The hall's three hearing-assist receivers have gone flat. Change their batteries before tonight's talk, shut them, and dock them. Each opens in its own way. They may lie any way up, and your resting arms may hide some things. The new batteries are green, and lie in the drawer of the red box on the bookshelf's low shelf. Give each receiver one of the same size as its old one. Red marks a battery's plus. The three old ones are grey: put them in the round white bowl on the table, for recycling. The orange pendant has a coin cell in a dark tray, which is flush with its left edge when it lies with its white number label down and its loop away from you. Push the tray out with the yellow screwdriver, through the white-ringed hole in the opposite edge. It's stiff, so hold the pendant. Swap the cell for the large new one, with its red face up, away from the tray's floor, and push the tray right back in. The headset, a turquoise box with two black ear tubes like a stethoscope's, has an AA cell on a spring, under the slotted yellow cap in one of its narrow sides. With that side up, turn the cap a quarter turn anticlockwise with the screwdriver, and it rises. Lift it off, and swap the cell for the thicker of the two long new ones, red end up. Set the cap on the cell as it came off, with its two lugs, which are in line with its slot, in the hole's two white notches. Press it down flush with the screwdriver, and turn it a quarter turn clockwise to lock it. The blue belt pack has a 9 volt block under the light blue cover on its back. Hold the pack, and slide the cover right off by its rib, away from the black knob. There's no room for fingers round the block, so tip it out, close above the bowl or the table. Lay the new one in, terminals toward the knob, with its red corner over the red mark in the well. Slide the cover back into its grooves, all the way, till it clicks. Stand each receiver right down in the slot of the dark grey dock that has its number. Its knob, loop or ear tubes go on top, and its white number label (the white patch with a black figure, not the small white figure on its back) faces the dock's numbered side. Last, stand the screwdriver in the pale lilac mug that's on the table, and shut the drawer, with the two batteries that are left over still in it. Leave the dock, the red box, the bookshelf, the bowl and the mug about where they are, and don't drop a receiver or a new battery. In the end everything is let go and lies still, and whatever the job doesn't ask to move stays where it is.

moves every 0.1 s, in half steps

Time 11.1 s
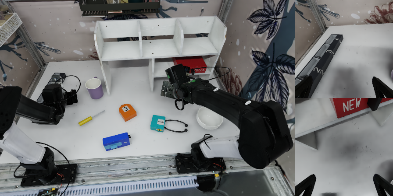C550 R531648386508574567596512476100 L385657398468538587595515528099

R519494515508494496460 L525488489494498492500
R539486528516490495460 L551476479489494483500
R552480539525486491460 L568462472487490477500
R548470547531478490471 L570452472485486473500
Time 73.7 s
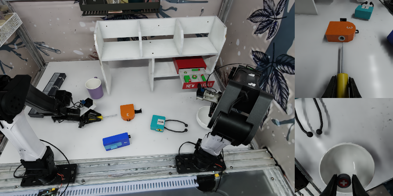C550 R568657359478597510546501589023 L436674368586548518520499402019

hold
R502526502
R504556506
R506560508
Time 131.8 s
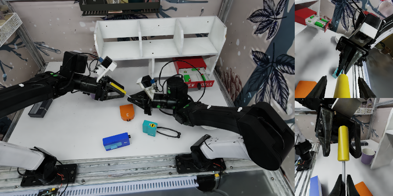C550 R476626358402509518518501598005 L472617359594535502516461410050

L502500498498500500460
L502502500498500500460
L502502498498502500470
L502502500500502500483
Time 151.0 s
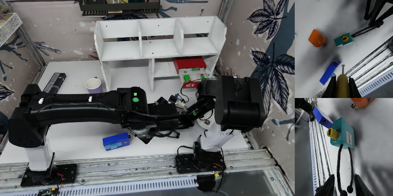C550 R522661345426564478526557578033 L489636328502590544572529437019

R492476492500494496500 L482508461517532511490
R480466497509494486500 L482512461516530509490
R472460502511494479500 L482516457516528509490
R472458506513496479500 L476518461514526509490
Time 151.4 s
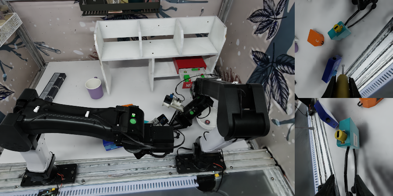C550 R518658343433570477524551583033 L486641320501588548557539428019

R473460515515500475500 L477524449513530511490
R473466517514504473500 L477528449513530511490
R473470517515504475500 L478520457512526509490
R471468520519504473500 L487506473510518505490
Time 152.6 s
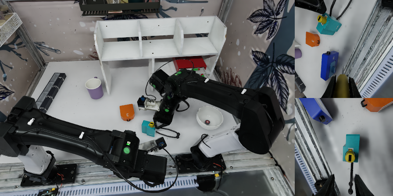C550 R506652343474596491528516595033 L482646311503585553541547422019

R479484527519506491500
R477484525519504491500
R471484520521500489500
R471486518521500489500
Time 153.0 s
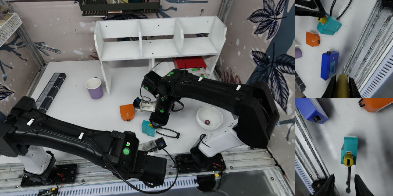C550 R504653344482598497528508596033 L482646311504584553541547422019

R477484519518502493500
R481484519514504499500
R485482519512506503500
R485482515508504504500
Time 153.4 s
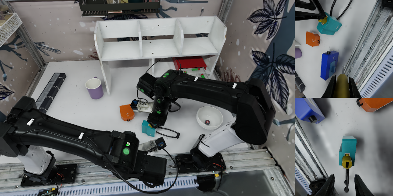C550 R504653345487599501528503596033 L482646311504584553541547422019

R483480513508502506500
R481480513508502506500
R485484509506502506500
R492492506
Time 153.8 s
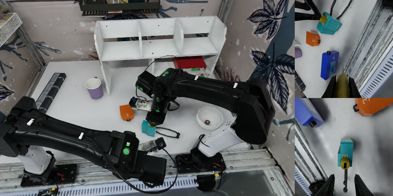C550 R502651346486599503529501596033 L482646311503584553541548422019

R496496504
R496496502
R498498502
hold
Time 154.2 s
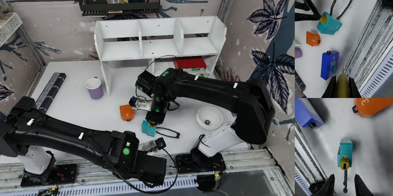C550 R502651346485599504529501596033 L481646311503584553541548422019

R496510502
R494520504500502502500
R494528504
R498534500
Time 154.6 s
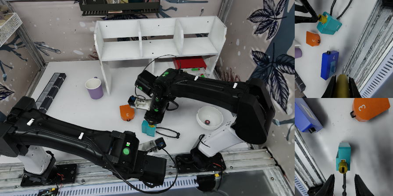C550 R500652348482598506530499595033 L481646311503584553541548422019

R502538496494502496500
R504538494494502496500
R504538494494502496500
R504536492494502496500
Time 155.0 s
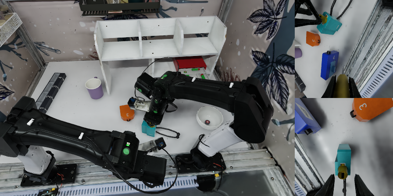C550 R500654348482598506531500595033 L481646311503584553541548422019

R504536492494500496500
R506530492494500496500
R507526490494500496500
R507522490494500496500
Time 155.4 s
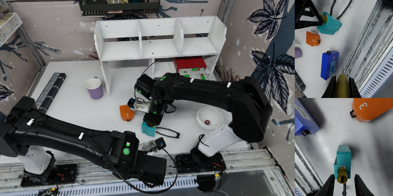C550 R499656349482598506531500595033 L481646311503584553541548422019

R509520490494500496500
R511522489494500494500
R511522489494500494500
R509518490494500494500
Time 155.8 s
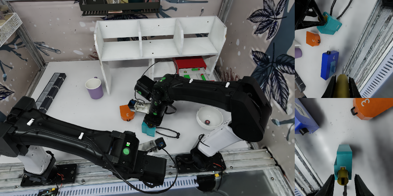C550 R500658348483598505531500595033 L481646311503584553541548422019

R504510494
R500502496
hold
hold
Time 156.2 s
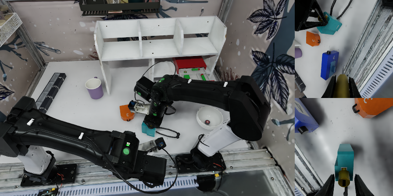C550 R500659347485599504531501595033 L481646311503584553541548422019

hold
hold
R502500498500500500479
R502500498500500500479
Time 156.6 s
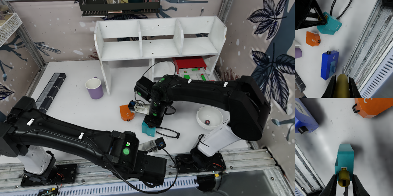C550 R500659347485599504531501595021 L481646311503584553541548422019

R502500498500500500488
R502500500500500500494
R502500500500498500494
R502500500500498500494
R502486500500498500504
R502472500
R500458500
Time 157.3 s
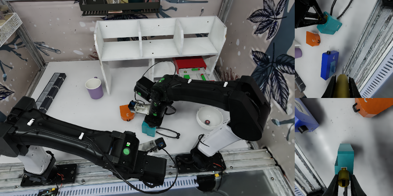C550 R500659347485599504531501595018 L481646311503584553541548422019

R498444502
R501450516
R506462528502500506500
R515476555500498506500
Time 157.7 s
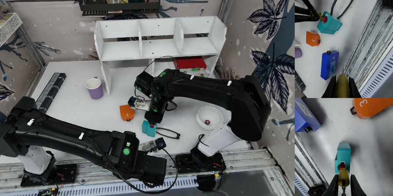C550 R501653349485599503532502595018 L481646311503584553541548422019

R520482575498494508500
R512484575500490508500
R503514560502488506500
R495542548504488504500
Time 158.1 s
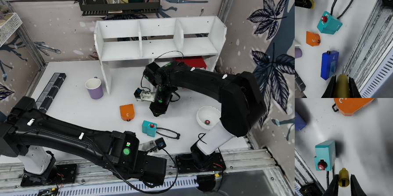C550 R506654358485599501534504594018 L481646311503584553541548422019

R490550542506490504500
R492562540506492502500
R492558540508496502500
R490552540508496502500
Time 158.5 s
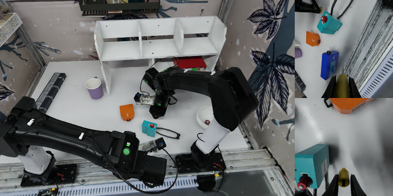C550 R505664362485599500530504595018 L481646311503584553541548422019

R492546538508498502500
R494532534510498503500
R496526528508498502500
R497524524508498502500
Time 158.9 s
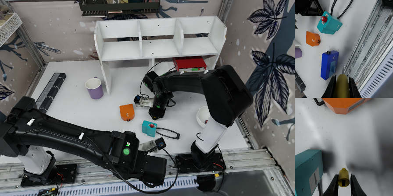C550 R504669364485599501530503595018 L481646311503584553541548422019

R499524522
R501520518
R501518516
R501518516
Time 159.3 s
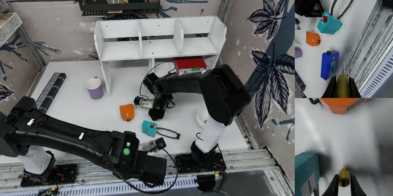C550 R504672365484599502529502596018 L481646311503584553541548422019

R501520514
R503520514
R503514514
R503508514
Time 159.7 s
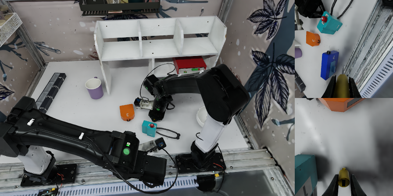C550 R504675365484599503529502596018 L481646311503584553541548422019

R501506514
R501504512
R503504510
R502502508
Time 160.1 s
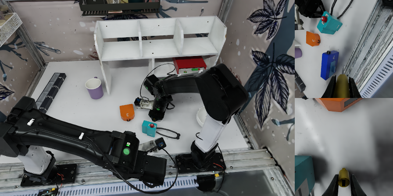C550 R504675366484599503529502596018 L481646311503584553541548422019

R502500506
R500500504
hold
hold
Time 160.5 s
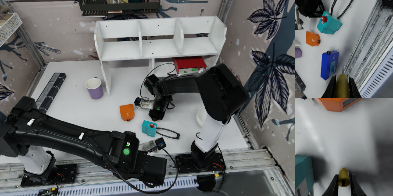C550 R504675366484599504529501596018 L481646311503584553541548422019

R500500502500500498515
R500500502500500498515
R498498502500500500510
R496494502
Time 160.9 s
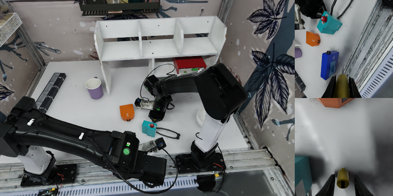C550 R505676366485599503529501596031 L481646311503584553541548422019

R496492502
R496492502
R496464502
R496436502
R496430494
R501438478
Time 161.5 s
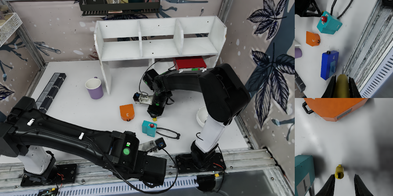C550 R503668369483598507529498596031 L481646311503584553541548422019

R512432455496506498500
R519416439494508496500
R512408427496510496500
R506414420496510498500
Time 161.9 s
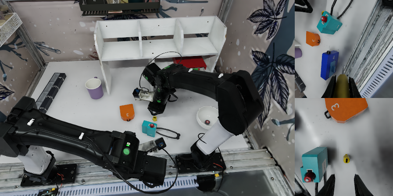C550 R503657364482598508530497595031 L481646311503584553541548422019

R504458420492506494500
R504490432488506491500
R503510448490506491500
R502512460492506494500
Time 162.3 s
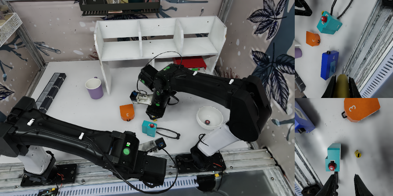C550 R501651353483598506530500595031 L481646311503584553541548422019

R504514466494504496500
R506514468496504496500
R506512470
R504510470498502498500
